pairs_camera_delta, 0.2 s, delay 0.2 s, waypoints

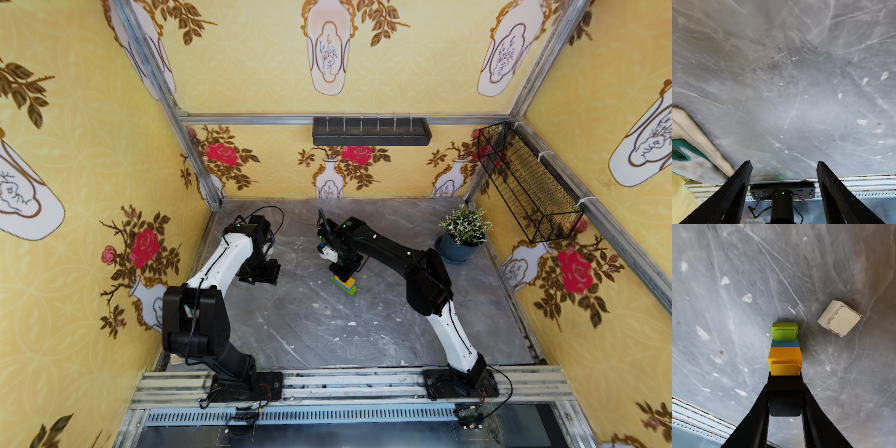R 32 177 908, 0 65 76, 64 -59 50, 31. L -228 184 845, 0 65 76, 100 6 -5, 67. Camera 885, 0 -64 -77

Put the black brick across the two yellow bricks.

R: position x=+0 y=-2 z=-2 rotation rx=-0.2 ry=+0.2 rz=-0.2 grip=+37 | L: position x=+0 y=+0 z=+0 rotation rx=+0.2 ry=+0.0 rz=-0.2 grip=+1
